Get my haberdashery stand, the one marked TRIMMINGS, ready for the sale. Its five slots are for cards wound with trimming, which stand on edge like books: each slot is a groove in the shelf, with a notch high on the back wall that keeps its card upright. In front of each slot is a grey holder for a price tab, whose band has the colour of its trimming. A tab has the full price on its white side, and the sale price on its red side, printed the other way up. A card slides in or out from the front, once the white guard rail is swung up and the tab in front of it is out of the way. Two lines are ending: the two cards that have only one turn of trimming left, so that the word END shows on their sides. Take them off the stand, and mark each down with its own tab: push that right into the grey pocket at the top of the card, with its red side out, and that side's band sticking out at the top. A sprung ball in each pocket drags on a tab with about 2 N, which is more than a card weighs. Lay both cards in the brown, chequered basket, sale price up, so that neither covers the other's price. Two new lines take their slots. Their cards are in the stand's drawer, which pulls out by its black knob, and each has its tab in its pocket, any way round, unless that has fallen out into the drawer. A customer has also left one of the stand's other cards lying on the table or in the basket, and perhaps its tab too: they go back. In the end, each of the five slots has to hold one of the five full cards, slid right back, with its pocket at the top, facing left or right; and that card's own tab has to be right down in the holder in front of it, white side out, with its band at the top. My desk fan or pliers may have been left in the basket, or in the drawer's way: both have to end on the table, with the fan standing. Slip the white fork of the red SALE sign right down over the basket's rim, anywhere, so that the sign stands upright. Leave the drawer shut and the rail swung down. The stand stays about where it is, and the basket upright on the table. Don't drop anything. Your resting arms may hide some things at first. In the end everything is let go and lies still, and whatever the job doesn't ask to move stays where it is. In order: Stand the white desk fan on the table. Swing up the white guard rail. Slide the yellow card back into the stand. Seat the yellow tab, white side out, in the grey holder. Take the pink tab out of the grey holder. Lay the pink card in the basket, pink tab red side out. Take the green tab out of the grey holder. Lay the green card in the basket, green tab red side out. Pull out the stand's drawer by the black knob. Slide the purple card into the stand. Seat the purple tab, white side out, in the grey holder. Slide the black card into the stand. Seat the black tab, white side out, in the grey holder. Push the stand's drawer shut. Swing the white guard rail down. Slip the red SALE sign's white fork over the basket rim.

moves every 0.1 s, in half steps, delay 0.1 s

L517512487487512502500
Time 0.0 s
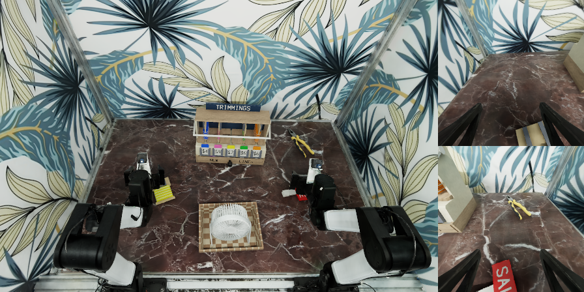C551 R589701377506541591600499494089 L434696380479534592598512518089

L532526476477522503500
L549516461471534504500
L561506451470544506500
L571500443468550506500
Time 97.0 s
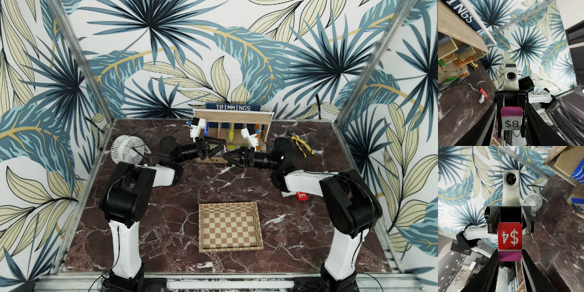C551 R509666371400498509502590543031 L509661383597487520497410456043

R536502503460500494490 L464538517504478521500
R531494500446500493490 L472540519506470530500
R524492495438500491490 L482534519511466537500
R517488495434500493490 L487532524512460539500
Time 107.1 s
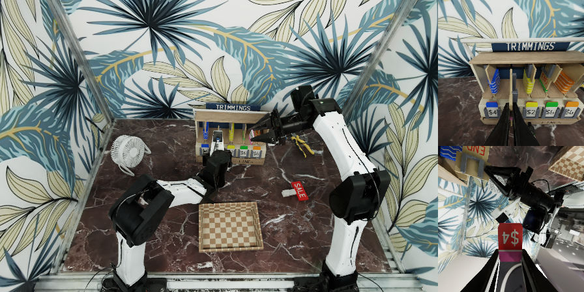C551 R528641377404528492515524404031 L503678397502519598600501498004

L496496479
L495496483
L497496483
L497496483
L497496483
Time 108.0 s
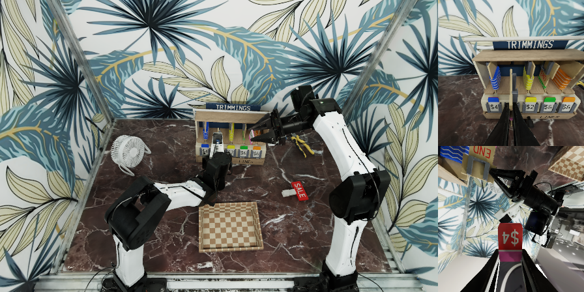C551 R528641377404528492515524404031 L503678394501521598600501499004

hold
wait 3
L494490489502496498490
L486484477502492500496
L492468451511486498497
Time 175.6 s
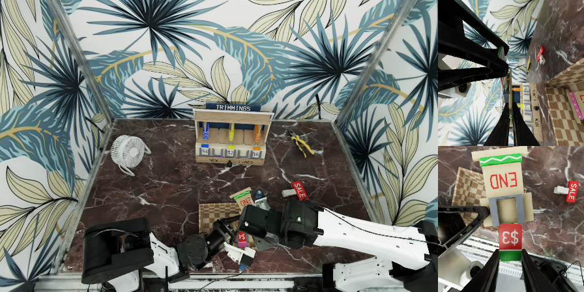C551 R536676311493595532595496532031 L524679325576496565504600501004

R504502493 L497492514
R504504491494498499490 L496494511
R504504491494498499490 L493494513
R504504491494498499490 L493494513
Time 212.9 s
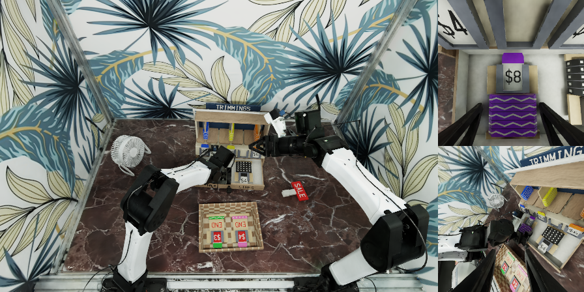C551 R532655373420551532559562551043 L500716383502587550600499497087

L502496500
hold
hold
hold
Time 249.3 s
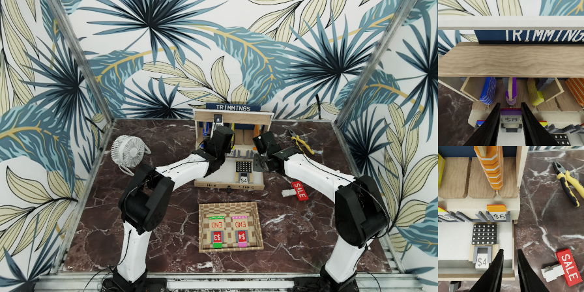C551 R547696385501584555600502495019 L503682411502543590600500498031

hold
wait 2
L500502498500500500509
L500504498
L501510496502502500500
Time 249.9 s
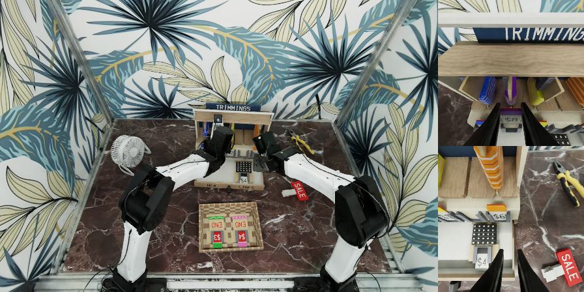C551 R547696385501583555600502495019 L503683411502543590600499498031

L501518494
L500526492
L500528492
L500528490
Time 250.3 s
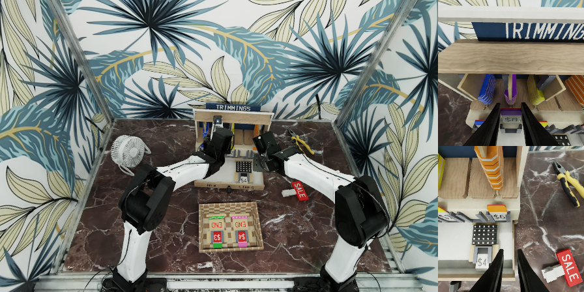C551 R547696385501583555600502495019 L503684411503542591600498498031

L500530490
L500536488
L502538488
L502536488
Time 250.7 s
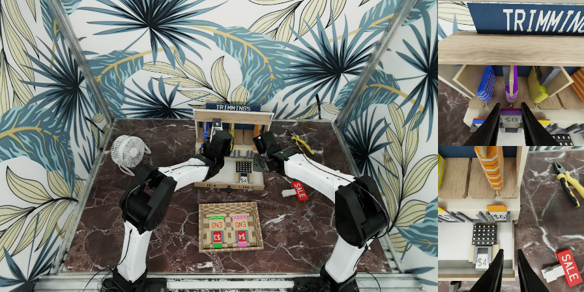C551 R547696385501583555600502495019 L503686410503541591600498498031

L501542486
L501544484495500505500
L499544484495500505500
L500532488
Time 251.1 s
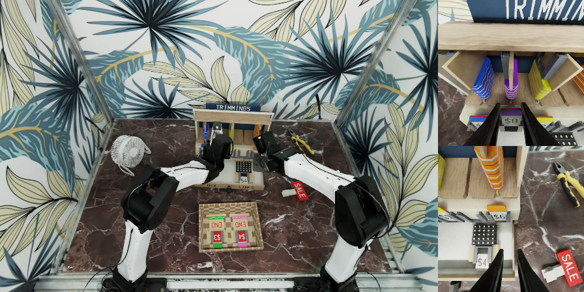C551 R547696385501583555600502495019 L503690409503542591600498497031

L498526487497500504500
L498530487495500505500
L498532487495500505500
L498532487493500507500
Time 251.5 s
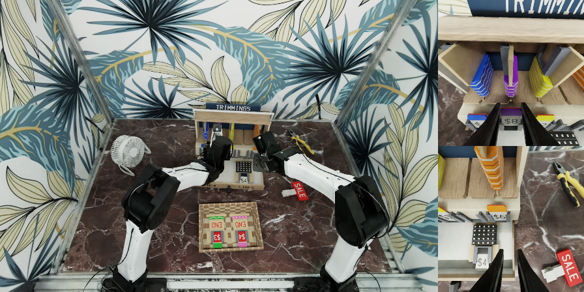C551 R547696385501583555600502495019 L503691409503541591600497497031

L498532487493500507500
L498532487493500507500
L498532487493500507500
L498532487493500507500
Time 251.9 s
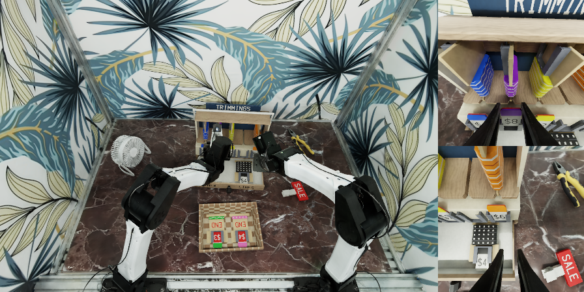C551 R547696385501583555600502495019 L503691409503541591600498498031

L498530487493502507500
L498528487493502505500
L498526489493502507500
L498524489493502507500
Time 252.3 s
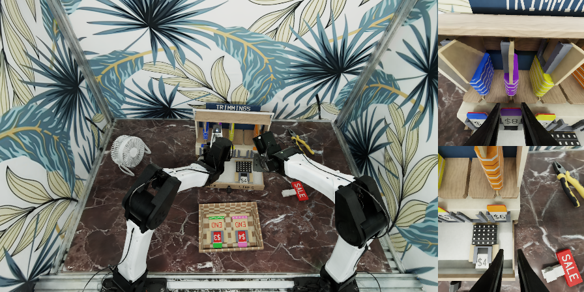C551 R547696385501583555600502495019 L503694408503542591600498498031

L499510494495502503500
hold
hold
L498500498498500502514
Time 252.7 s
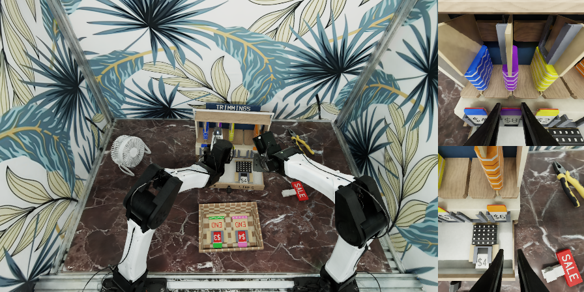C551 R547696385501583555600502495019 L503695408502543590600499498031

L496500497498500502512
L498494502502500500506
L495492505
L495492503
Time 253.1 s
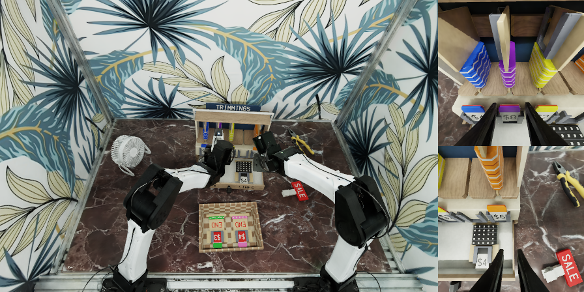C551 R547696385501583555600502495019 L504696407503544590600500496043

L497492504
L498492502
L500492502
L498486489
L494478478500498500500
L489458463503500505500
L483438454507500507500
R487504502500502500500 L471422451515502517500
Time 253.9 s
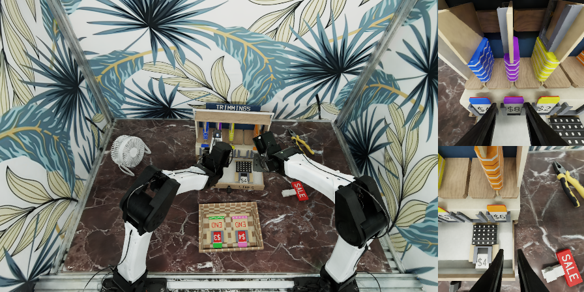C551 R547696385501583555600502495019 L501697401502548588600504495043

R477508501502504502500 L459402461524504523500
R477510501502506500500 L459404479527502520500
R456512503 L460404477528500522500
R440512506504504503500 L461402470530500524500
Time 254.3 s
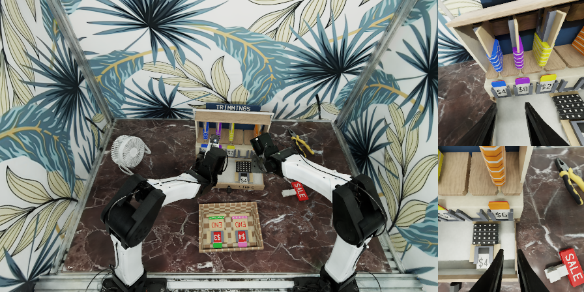C551 R545698384502584554600501495019 L496691393500546589598516491043

R431510510504504503500 L461404463528498524500
R434510515505504505500 L470392457530498524500
R439510518505504503500 L479388453532498525500
R449512520505502503500 L484400450528496524500
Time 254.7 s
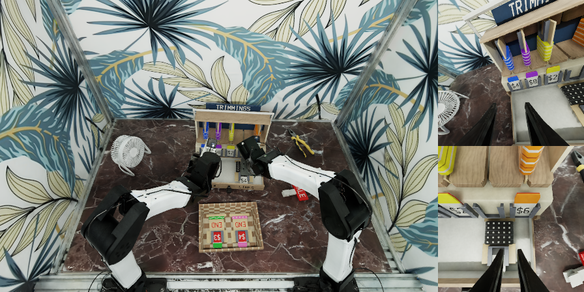C551 R534702384501584554600502495019 L489682384496539592593534490043

R465512521504502503540 L489404447528494524500
R479510520504502501540 L494406442527494526500
R490506520504502501540 L496414442523492525500
R492498519504502503530 L501422447522492521500
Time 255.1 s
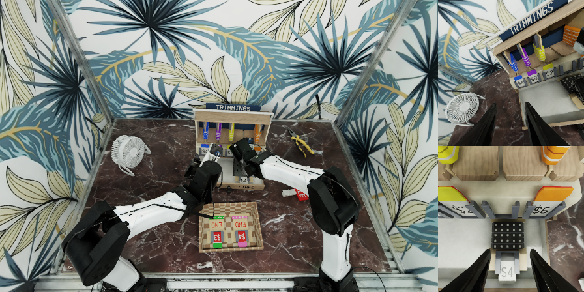C551 R531706386501584554600501496063 L490674375494531595588547490043

R492494517504502503520 L501432455521492517500
R493490515504502503506 L500446459518492514500
R491490513 L501450465516492510500
R493492513 L499448475515492505500
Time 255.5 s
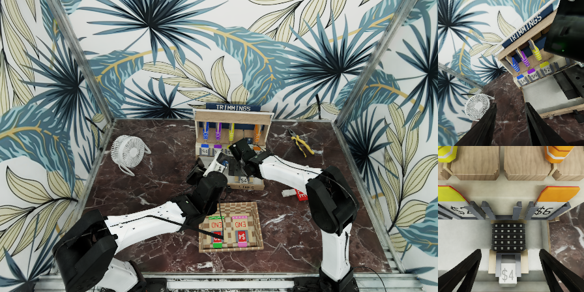C551 R530706386501584554600501496088 L492668366491525596580559492043

R493492513 L500454482514494501500
R494494509 L501458486513494497500
R497496505 L505464487511496494500
L509464487512498492500
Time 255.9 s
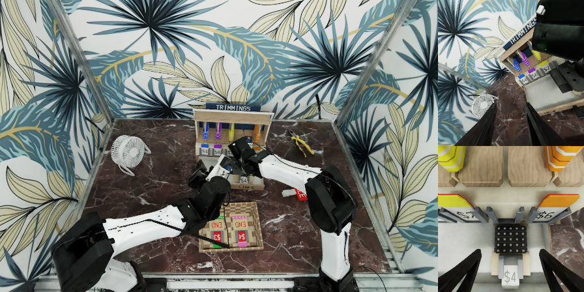C551 R529706387500584555600502496088 L493667364491523597578563493043

L509464487512498492500
L509464487512498490500
L506460493513498488500
L500460498511496486500
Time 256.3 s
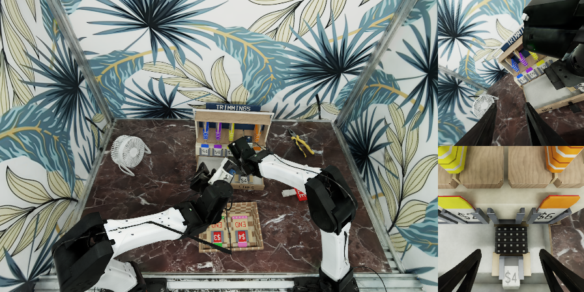C551 R529705388500584555600502496088 L495667361492523597575565491043

L498458502511496486500
L498458502511496484500
L500460502511496486500
L500462502511496486500
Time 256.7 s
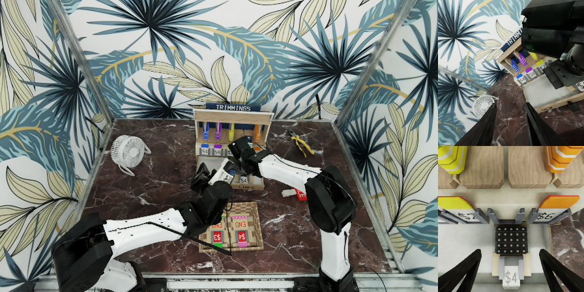C551 R529705388500584555600503496088 L495667361492522597576565491043

L500464502511496488500
L502470502508496489500
L502478500506498493500
L504486501
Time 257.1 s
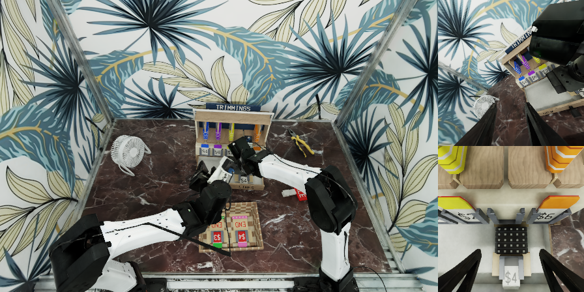C551 R529705388500583555600502495088 L495664361491519598578562495043

L504490501
L504492501
L502496500
hold
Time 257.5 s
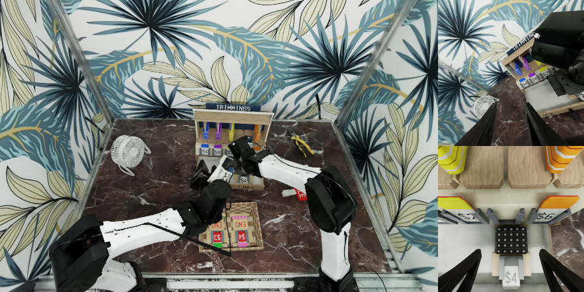C551 R529705388500583555600502495088 L495662361491518598579561496043

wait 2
R500504502
R499506506502500500500
R497512514
R498518520504498501500
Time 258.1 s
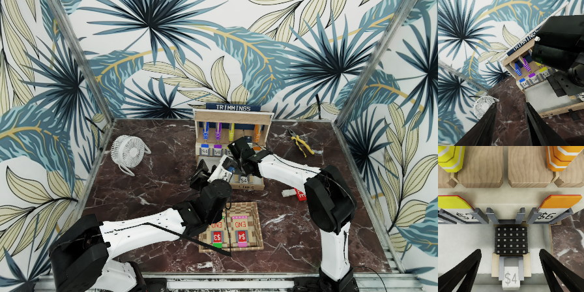C551 R529706388501584555600502495088 L495662361491518598580560496043

R498524528
R500522531506498501500
R498518528505498503500
R495512524505498503500
